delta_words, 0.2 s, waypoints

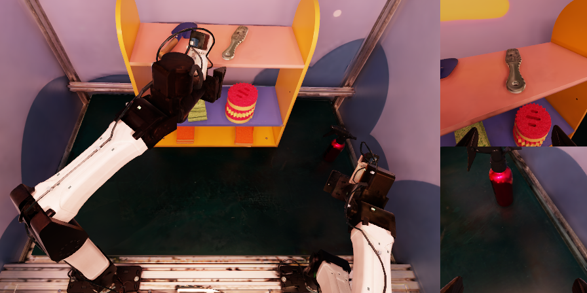R 409 692 348, 30 67 68, 91 1 -41, 97. L -13 409 519, 39 16 91, 92 2 -39, 64. Camera 857, 2 82 57, 100 -3 0

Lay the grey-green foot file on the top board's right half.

R right 0 tipaway 0 open 1 L left 4 down 2 near 11 tipnear 1 ccw 1 tipright 1 close 1
